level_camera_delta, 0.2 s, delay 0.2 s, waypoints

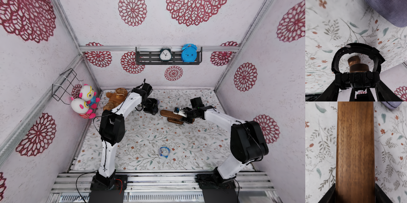R 214 722 452, -42 83 36, 27 -26 93, 51. L 18 682 489, 51 85 12, 33 -32 89, 53. Camera 799, 0 77 64, 100 0 0

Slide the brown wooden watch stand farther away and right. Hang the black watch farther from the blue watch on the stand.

R501500499500501500487 L499501506491493497488
